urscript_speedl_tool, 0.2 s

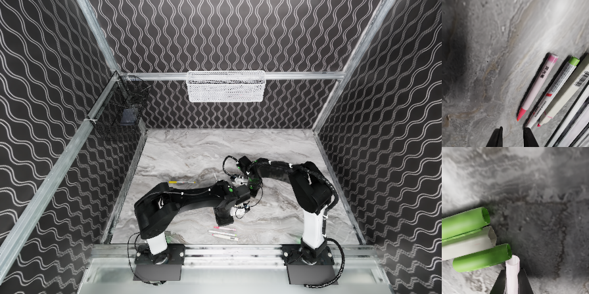R 148 886 413, 0 100 0, 49 0 87, 10. L 0 836 266, -6 100 -4, 24 -3 -97, 21. Camera 899, 0 77 63, 100 1 0

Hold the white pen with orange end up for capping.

speedl(in_tool([0.000, 0.000, 0.000, 0.00, 0.00, 0.00]), a=5) # right
rq_move(255) # right
speedl(in_tool([0.011, 0.074, 0.091, 0.01, 0.02, 0.91]), a=5) # left
rq_move(198) # left
